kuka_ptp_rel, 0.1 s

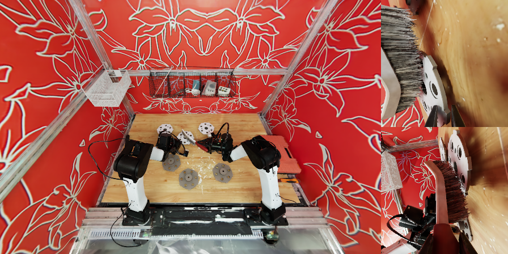R joints 24 129 56 60 -50 88, 395 10 75, 26 95 -15, -17 -10 -98, 30. L joints -14 113 46 30 18 103, 431 144 28, 66 -48 -58, -47 34 -81, 13. Camera -60 64 791, 64 1 -76, 0 -100 -1

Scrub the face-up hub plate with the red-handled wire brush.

R: PTP_REL {A1 0.25, A2 1.04, A3 2.17, A4 -0.98, A5 0.32, A6 0.14}
R: GRIP(0.0)
L: GRIP(9.4)
